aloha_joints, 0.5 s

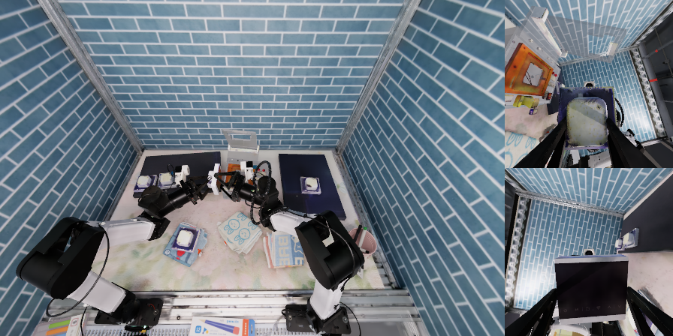R joints 30 106 54 56 -39 80, 375 34 235, 36 93 6, 21 -2 -98, 93. L joints -19 96 36 67 37 -84, 375 72 233, 56 -82 11, -21 -1 98, 50. Camera -30 -91 800, 64 1 -77, 3 -100 1
[-0.324, 1.668, 0.630, 1.171, 0.641, -1.470, 0.53, 0.526, 1.843, 0.936, 0.981, -0.681, 1.404, 0.99]

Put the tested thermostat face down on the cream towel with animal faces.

[-0.310, 1.513, 0.616, 0.885, 0.654, -1.293, 0.09, 0.340, 1.768, 0.850, 1.018, -0.775, 1.422, 1.00]
